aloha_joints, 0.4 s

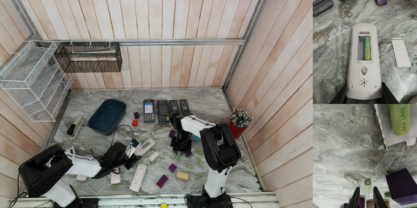R joints 21 103 64 -60 -7 33, 239 -189 25, -22 7 -97, -23 -97 -1, 21. L joints -47 92 23 30 1 0, 243 41 16, 51 -58 -64, -75 -66 0, 48. Camera -138 -68 891, 64 -1 -77, -2 -100 -1
[-0.813, 1.605, 0.399, 0.518, 0.016, 0.008, 0.52, 0.365, 1.801, 1.110, -1.055, -0.130, 0.581, 0.23]

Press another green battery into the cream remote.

[-0.813, 1.605, 0.399, 0.518, 0.016, 0.008, 0.44, 0.363, 1.825, 1.091, -1.039, -0.131, 0.579, 0.24]
